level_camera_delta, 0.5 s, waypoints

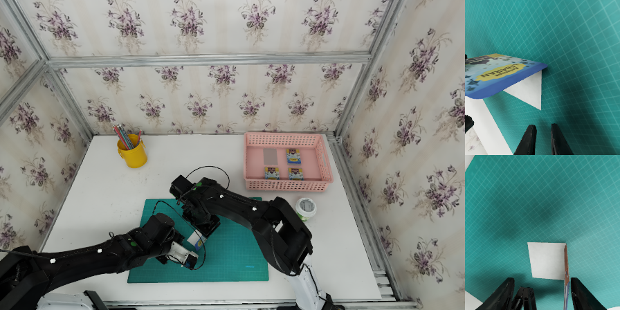R -108 818 379, -10 99 9, 76 14 -63, 56. L -179 853 343, 36 82 45, -46 57 -68, 13. Camera 881, 0 76 64, 100 0 0

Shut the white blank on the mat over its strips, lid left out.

R493515505498498498501 L442465531498485496526
